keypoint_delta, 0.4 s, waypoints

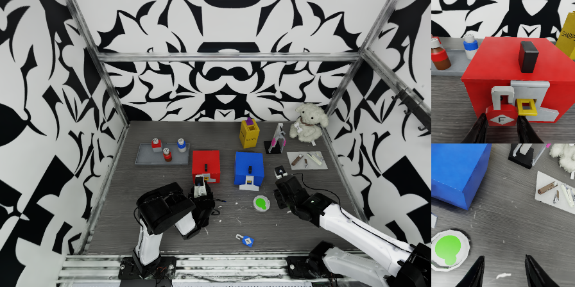R 289 775 386, 10 74 67, 92 -32 22, 44. L -54 839 448, -5 22 97, 100 -2 5, 31. Camera 892, 1 78 63, 100 -1 0

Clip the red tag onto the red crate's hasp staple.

R500500500504498501495501499 L502504501500503498510502501
